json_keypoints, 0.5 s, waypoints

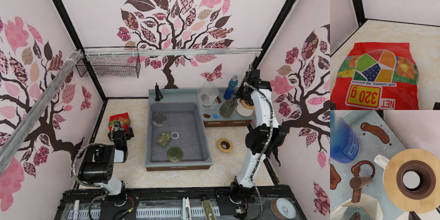R 485 -435 261, 49 -33 -81, -57 -82 -1, 50. L 384 354 86, 90 29 -32, 29 -96 -4, 95. Camera -126 62 885, 64 -1 -77, -2 -100 -1
{"right": {"points": [426.7, -395.4, 357.8, 505.1, -405.9, 261.1, 465.7, -463.2, 260.4]}, "left": {"points": [276.1, 319.6, 124.9, 400.9, 298.9, 83.9, 367.9, 408.8, 88.7]}}

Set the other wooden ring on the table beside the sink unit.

{"right": {"points": [423.0, -400.0, 364.6, 501.6, -414.7, 268.5, 460.0, -471.3, 268.8]}, "left": {"points": [276.1, 319.7, 125.0, 401.0, 299.0, 84.0, 367.9, 408.9, 88.8]}}
